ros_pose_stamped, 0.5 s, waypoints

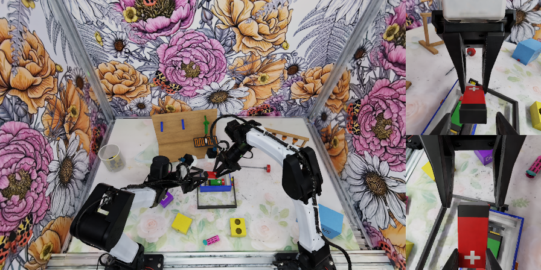R 309 1 122, -35 61 -71, 93 33 -18, 26. L 290 63 133, 29 -93 -24, -93 -33 17, 44. Camera -134 67 880, 65 -1 -76, -1 -100 0
right_pose: {position: {x: 0.3089, y: 0.0010, z: 0.1224}, orientation: {x: -0.561, y: -0.735, z: -0.145, w: 0.352}}
right_gripper: {position: 0.0257}
left_pose: {position: {x: 0.2903, y: 0.0628, z: 0.1334}, orientation: {x: 0.673, y: -0.409, z: 0.462, w: 0.408}}
left_gripper: {position: 0.0438}

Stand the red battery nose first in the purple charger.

right_pose: {position: {x: 0.3089, y: 0.0010, z: 0.1228}, orientation: {x: -0.563, y: -0.734, z: -0.145, w: 0.351}}
right_gripper: {position: 0.0149}
left_pose: {position: {x: 0.2942, y: 0.0488, z: 0.1294}, orientation: {x: 0.669, y: -0.411, z: 0.463, w: 0.412}}
